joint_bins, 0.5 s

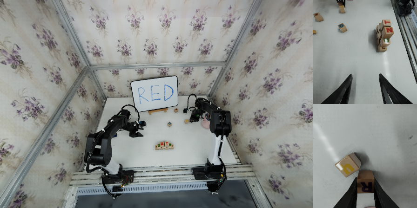R joints -4 126 92 -54 -13 -68, 425 -285 23, 9 23 -97, 91 -41 -1, 28. L joints -9 92 60 -52 45 79, 268 148 117, -1 -70 -71, -100 0 1, 52. Camera -141 53 910, 66 -2 -76, -4 -100 0

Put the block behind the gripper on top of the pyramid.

141 100 143 85 128 132 0 128 128 128 128 128 128 143
